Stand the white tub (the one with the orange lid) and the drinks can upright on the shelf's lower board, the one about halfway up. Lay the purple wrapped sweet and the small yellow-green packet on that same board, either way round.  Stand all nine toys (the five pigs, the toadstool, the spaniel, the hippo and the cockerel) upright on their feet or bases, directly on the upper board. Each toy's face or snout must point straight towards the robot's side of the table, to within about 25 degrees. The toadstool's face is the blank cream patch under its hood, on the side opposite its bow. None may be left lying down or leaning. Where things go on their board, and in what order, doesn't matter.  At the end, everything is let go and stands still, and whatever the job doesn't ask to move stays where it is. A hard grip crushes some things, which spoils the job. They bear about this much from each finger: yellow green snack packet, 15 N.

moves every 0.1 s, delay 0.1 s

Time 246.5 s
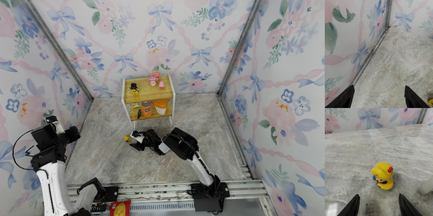C551 R438716348407529523525504597056 L369656335464556575590501543077

R495483506504499504500
R496485506503499504500
R498489505502500503500
R499494502
R500497500
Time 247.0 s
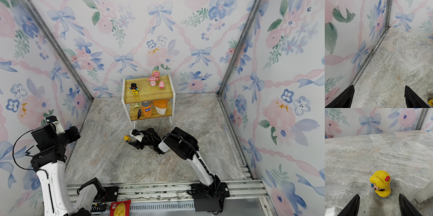C551 R436712350406525523524502597056 L369656335464556575590501543077

hold
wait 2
R492501501
R485502502
R482504504
R483511502
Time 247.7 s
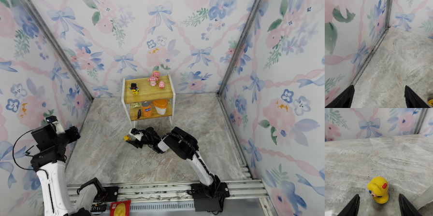C551 R434709352405521524524500597056 L369656335464556575590501543077

R490517498497501496500
R492519498496501496500
R493518499496501496500
R491516501497501496500
R490516500497501496500
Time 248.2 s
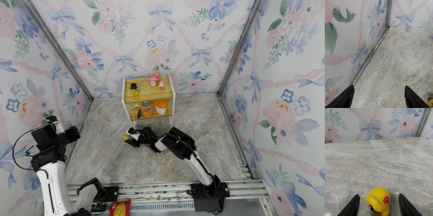C551 R430710352405520523523499597056 L369656335464556575590501543077

R490516499497501496500
R492517498496501496500
R495517498496501496500
R498517498496501496500
R499515498497501497500
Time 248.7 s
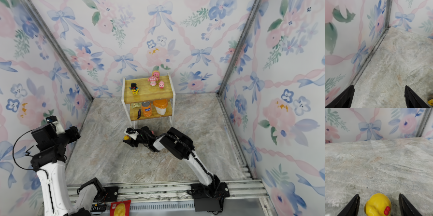C551 R427710353405521523523499597056 L369656335464556575590501543077

R499515497497501497500
R499514497497501497500
R499513497497501497500
R499511498497501497500
R499508498498501498500
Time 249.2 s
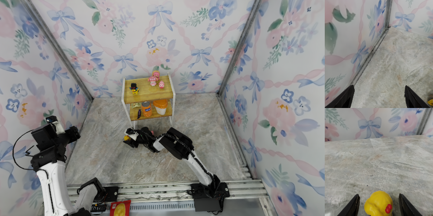C551 R427713352405523523524500597056 L369656335464556575590501543077

R500504500
hold
hold
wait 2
R500499500500500500495
R500499500500500500495
